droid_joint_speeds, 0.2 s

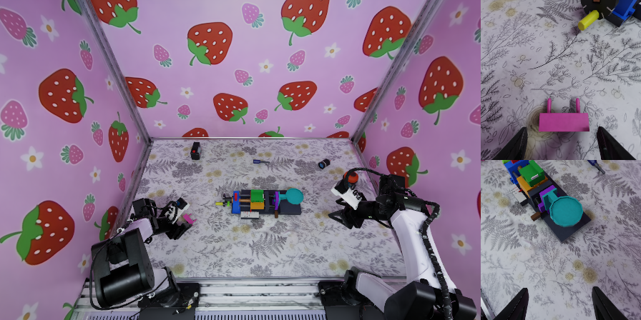R joints -18 61 52 -63 -39 -63, 231 -272 182, 42 52 -74, 77 -63 -1, 63. L joints 23 79 27 -18 41 62, 260 294 38, 49 -51 -71, -73 -68 -1, 68. Camera -123 66 883, 64 0 -77, -1 -100 0

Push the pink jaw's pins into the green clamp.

[0.00, 0.00, 0.00, 0.00, 0.00, 0.00, 0.32, -0.08, 0.09, -0.04, 0.21, -0.03, -0.11, 0.26]
